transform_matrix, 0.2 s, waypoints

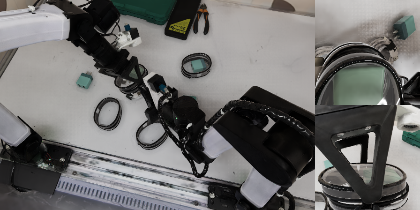R 229 33 103, 57 81 -14, 81 -58 1, 9. L 258 81 102, -5 -56 -83, -31 -78 55, 77. Camera -85 -81 698, 42 10 -90, 22 -98 0
right matrix: 0.078 0.814 0.575 0.229 0.121 -0.580 0.805 0.033 0.990 0.007 -0.144 0.103; gripper: 0.009
left matrix: 0.948 -0.314 -0.052 0.258 -0.288 -0.777 -0.560 0.081 0.135 0.546 -0.827 0.102; gripper: 0.077

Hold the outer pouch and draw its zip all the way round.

right matrix: 0.075 0.838 0.540 0.227 0.116 -0.545 0.830 0.033 0.990 0.000 -0.138 0.106; gripper: 0.004
left matrix: 0.905 -0.418 -0.079 0.243 -0.382 -0.718 -0.582 0.089 0.186 0.557 -0.809 0.106; gripper: 0.067
